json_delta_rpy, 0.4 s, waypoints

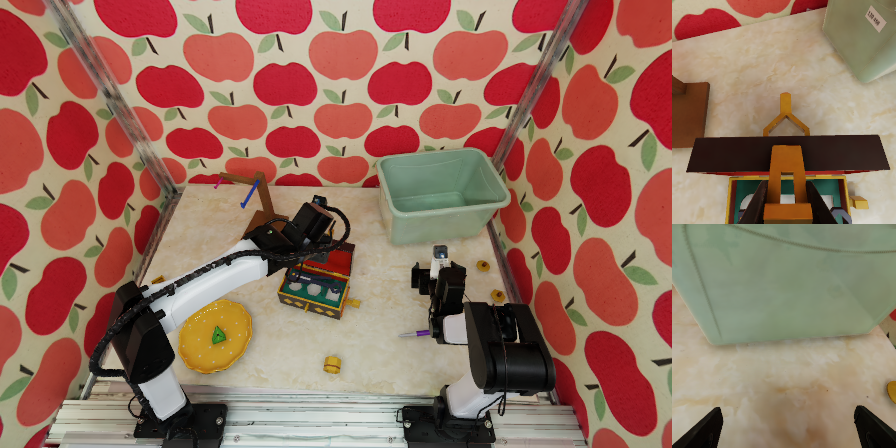R 381 -329 78, 91 -11 -40, -6 -99 13, 93. L 376 -2 206, 64 -18 -75, -29 -96 -1, 26. Camera -87 -64 885, 61 2 -79, 1 -100 -1

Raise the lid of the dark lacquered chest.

{"right": {"position": {"x": 0.1, "y": 0.0, "z": 0.2}}, "left": {"position": {"x": 9.5, "y": -2.0, "z": 11.4}, "rotation": {"roll": -1.8, "pitch": -2.5, "yaw": 0.9}, "grip": 0.26}}
